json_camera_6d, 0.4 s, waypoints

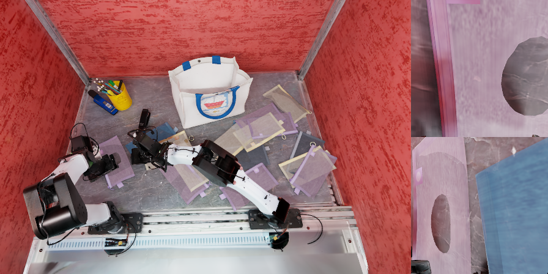R -323 95 993, -76 19 62, 63 3 77, 2. L -419 141 960, 1 26 96, 87 -47 12, 75. Camera 934, -1 -47 -88
{"right": {"position": [-0.323, 0.095, 0.993], "rotation": [-0.134, -0.981, 0.142, 0.635, 0.025, 0.772], "gripper": 0.002}, "left": {"position": [-0.419, 0.141, 0.960], "rotation": [-0.490, -0.840, 0.232, 0.872, -0.474, 0.124], "gripper": 0.075}}

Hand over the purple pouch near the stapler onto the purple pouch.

{"right": {"position": [-0.320, 0.098, 0.998], "rotation": [-0.137, -0.979, 0.152, 0.647, 0.028, 0.762], "gripper": 0.002}, "left": {"position": [-0.419, 0.144, 0.966], "rotation": [-0.490, -0.840, 0.234, 0.872, -0.474, 0.125], "gripper": 0.076}}
